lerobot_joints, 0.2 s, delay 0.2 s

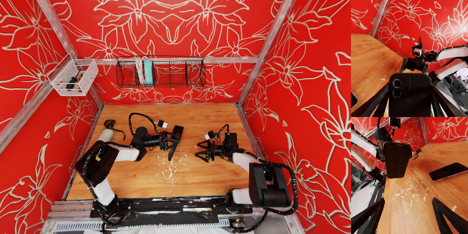R joints -2 79 30 -5 -73 -26, 255 -151 132, 21 95 -23, 86 -29 -43, 93. L joints -30 102 42 59 55 -34, 289 -26 190, 8 -100 0, -82 -7 56, 74. Camera -131 -14 866, 65 -1 -76, -2 -100 0
{"right_j1.pos": -2.0, "right_j2.pos": 79.1, "right_j3.pos": 30.4, "right_j4.pos": -4.9, "right_j5.pos": -73.3, "right_j6.pos": -25.9, "right_grip.pos": 100, "left_j1.pos": -30.5, "left_j2.pos": 102.2, "left_j3.pos": 42.0, "left_j4.pos": 59.1, "left_j5.pos": 54.8, "left_j6.pos": -33.9, "left_grip.pos": 79}

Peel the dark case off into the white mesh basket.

{"right_j1.pos": -10.4, "right_j2.pos": 85.9, "right_j3.pos": 35.6, "right_j4.pos": -43.5, "right_j5.pos": -68.1, "right_j6.pos": -83.0, "right_grip.pos": 100, "left_j1.pos": -33.8, "left_j2.pos": 103.4, "left_j3.pos": 48.4, "left_j4.pos": 33.7, "left_j5.pos": 58.0, "left_j6.pos": -3.1, "left_grip.pos": 35}
